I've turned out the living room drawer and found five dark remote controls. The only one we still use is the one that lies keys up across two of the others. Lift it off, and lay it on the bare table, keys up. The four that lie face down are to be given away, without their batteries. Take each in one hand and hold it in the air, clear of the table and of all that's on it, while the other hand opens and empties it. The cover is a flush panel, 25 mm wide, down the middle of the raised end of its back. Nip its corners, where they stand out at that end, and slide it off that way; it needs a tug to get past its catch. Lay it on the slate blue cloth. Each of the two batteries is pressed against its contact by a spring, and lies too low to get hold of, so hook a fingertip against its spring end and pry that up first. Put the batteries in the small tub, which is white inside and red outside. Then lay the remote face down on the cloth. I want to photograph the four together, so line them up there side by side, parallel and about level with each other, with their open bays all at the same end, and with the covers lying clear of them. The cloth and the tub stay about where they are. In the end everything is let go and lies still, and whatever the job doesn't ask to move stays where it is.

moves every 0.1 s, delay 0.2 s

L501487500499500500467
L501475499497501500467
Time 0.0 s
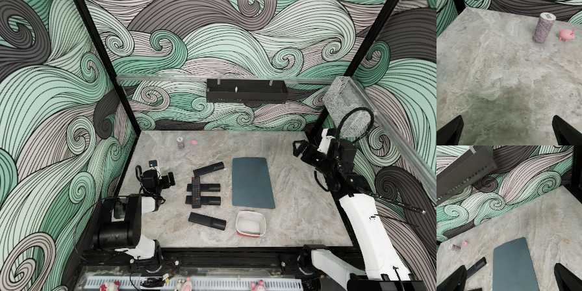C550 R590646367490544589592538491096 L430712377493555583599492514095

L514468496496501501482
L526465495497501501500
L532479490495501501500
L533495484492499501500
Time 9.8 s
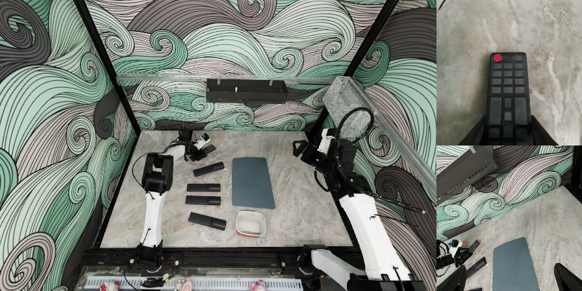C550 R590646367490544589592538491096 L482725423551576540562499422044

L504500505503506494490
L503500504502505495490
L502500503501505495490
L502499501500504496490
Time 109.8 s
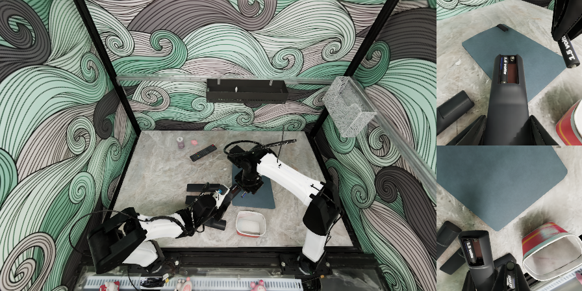C550 R537688338503600503576499435009 L511705342560551561572499430044

R504509465505502497500 L498504499
R503510465506503497500 L498503500
R503511466506504497500 L498503500
R502513465506505497500 L499503499
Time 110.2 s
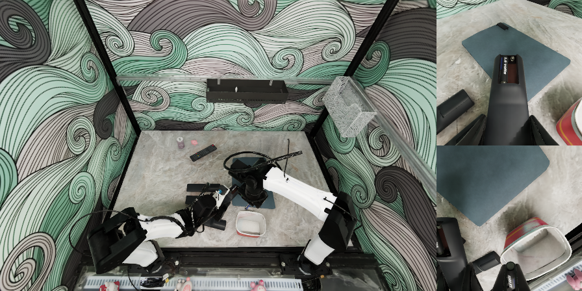C550 R539691325508600506577498437009 L511705342560552561572499430044

R501516465506505497500 L499503499
R500512476504505498500 L499502499
R498520491503505499500
R496527505502506500500
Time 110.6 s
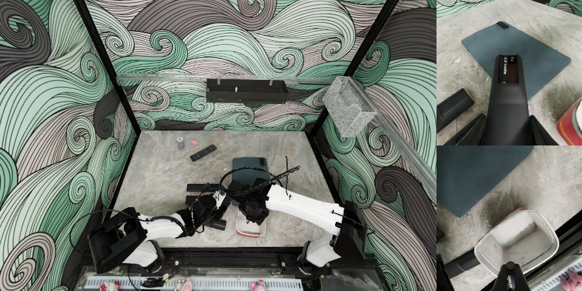C550 R540695312511599510578498438009 L511706341560552561572499430044

R500536506502505499500
R501538505501503499500
R502535505501503499500
R502529504
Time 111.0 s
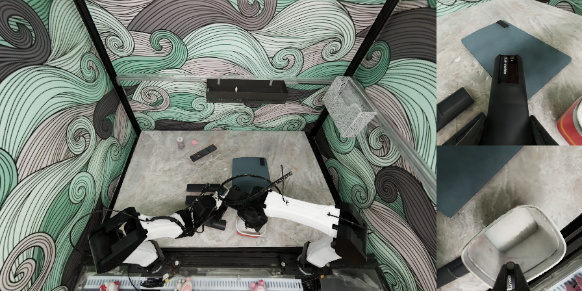C550 R540703312511599511576499435009 L510706341560553561572499430044

R502524504
R504521502
R505518501
R505517501
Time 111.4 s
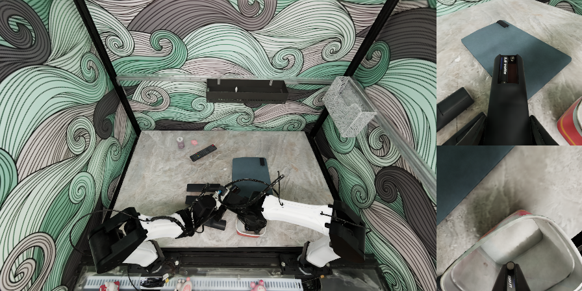C550 R540710312510599512576500435009 L510706341560553561572499430044

R506515501
R506515501
R507515500500502498500
R506513500500502498500
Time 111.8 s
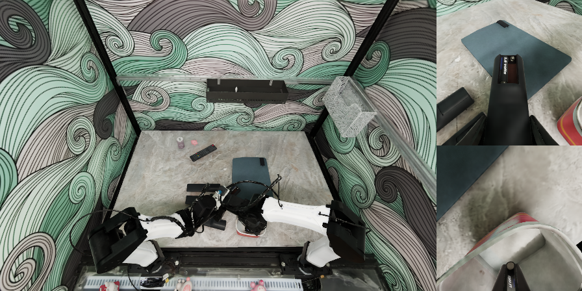C550 R541713312509599512576501435009 L510706341560553561572499430044

R505510501500502497500
R504507501500502498500
R504506501499502497500
R504506501499502497500
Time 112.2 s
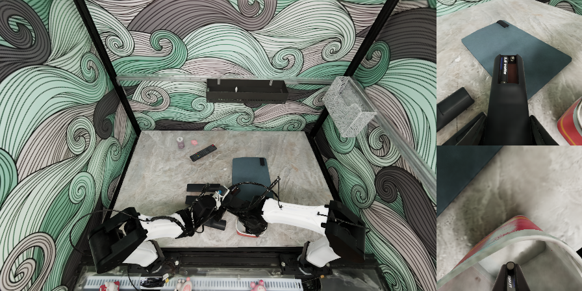C550 R541715312509599513576501435009 L510706341560553561572499430044

R505506500499502497500
R504505500499502497500
R503503500
R503502500
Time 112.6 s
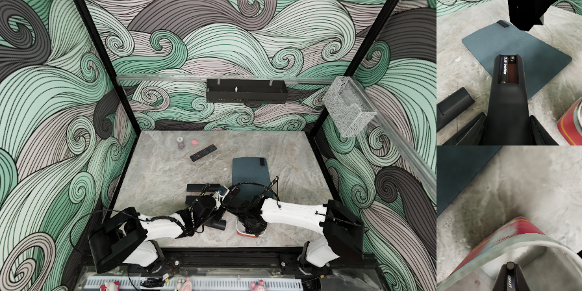C550 R542716312510599512575500434009 L510706341560553561572499430044

R502500500
hold
hold
hold
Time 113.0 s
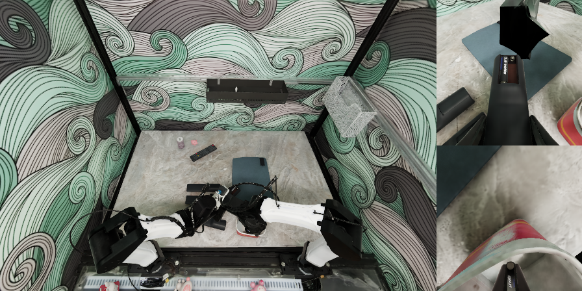C550 R542717312511599512575499433009 L510706341560552561572499430044

R501500499500500500514
R501500499500500500509
R501500499500499500505
hold
hold
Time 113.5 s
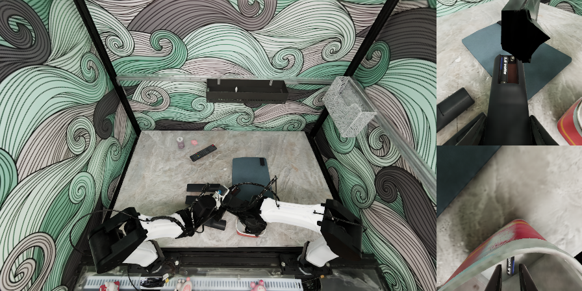C550 R542717312512599512575499433018 L510706341560552561572499430044

hold
hold
hold
hold
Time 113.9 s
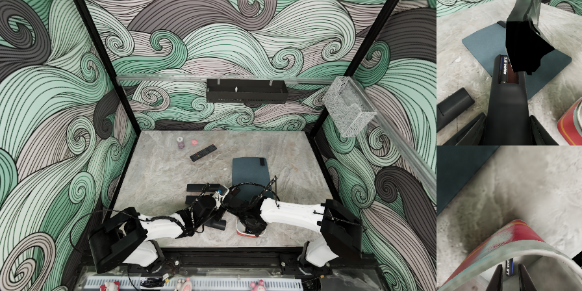C550 R543717312512599511575499433018 L510706341560552561572499430044

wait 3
R499498500
hold
hold
R499487500500500500493
R498474499500500500493
R495454500501500503500
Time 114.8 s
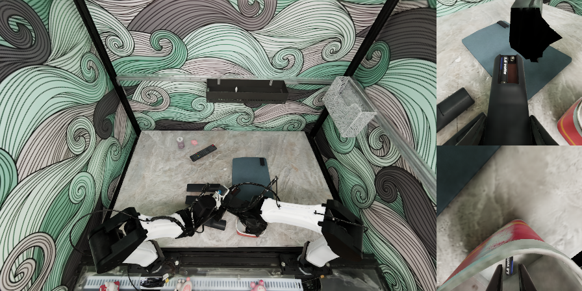C550 R543716312512599511575499434015 L510706341560552561572499430044

R492440502502500506500
R491448512503499509500
R491462522503499511500
R491477528502498511500
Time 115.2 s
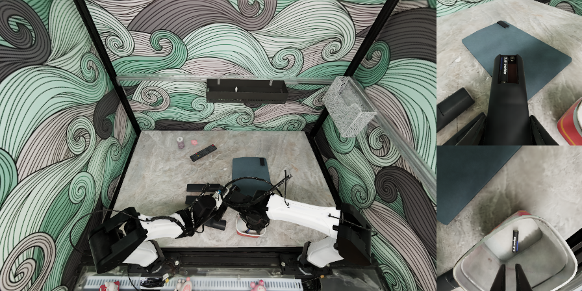C550 R539700314504599516575507434012 L510706341560552561572499430044

R485484534502497513500
R476485538504496516500
R470485542505495519500
R466488545506495520500
